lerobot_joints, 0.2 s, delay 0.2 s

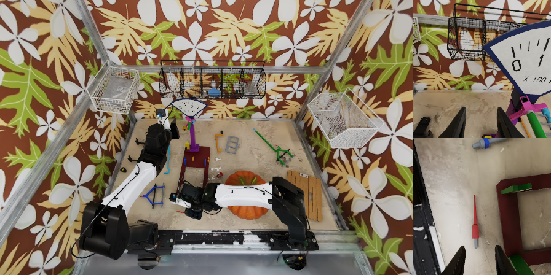R joints 75 114 81 -35 0 -3, 120 137 66, 9 35 -93, 98 -22 1, 34. L joints -13 74 52 16 -8 -7, 431 228 318, 99 -9 -13, -8 -99 9, 36. Camera -118 66 881, 63 0 -78, 0 -100 0
{"right_j1.pos": 75.0, "right_j2.pos": 114.2, "right_j3.pos": 81.4, "right_j4.pos": -35.1, "right_j5.pos": 0.5, "right_j6.pos": -2.6, "right_grip.pos": 37, "left_j1.pos": -12.9, "left_j2.pos": 74.0, "left_j3.pos": 51.7, "left_j4.pos": 15.6, "left_j5.pos": -7.9, "left_j6.pos": -6.5, "left_grip.pos": 39}

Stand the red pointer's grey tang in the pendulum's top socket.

{"right_j1.pos": 75.8, "right_j2.pos": 116.1, "right_j3.pos": 81.6, "right_j4.pos": -35.3, "right_j5.pos": -0.6, "right_j6.pos": -1.8, "right_grip.pos": 37, "left_j1.pos": -12.9, "left_j2.pos": 74.0, "left_j3.pos": 51.7, "left_j4.pos": 15.6, "left_j5.pos": -7.9, "left_j6.pos": -6.5, "left_grip.pos": 40}
